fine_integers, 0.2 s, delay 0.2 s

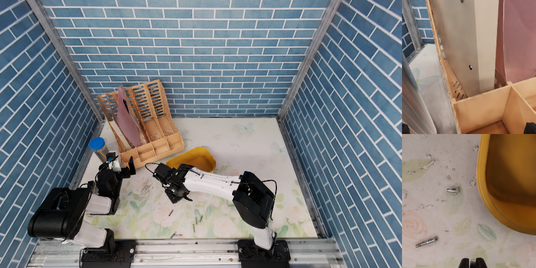R 208 39 85, 19 12 -97, 61 -79 2, 8. L 361 323 118, 97 12 -20, 12 -99 -3, 93. Camera -122 -51 901, 63 -1 -77, -1 -100 1
20795,3927,8494,-29052,-9983,-3380,842,36100,32317,11801,-23568,-1175,-19214,9322

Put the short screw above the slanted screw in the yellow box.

20848,4026,10319,-28755,-10086,-3555,176,36101,32316,11801,-23570,-1177,-19216,9321
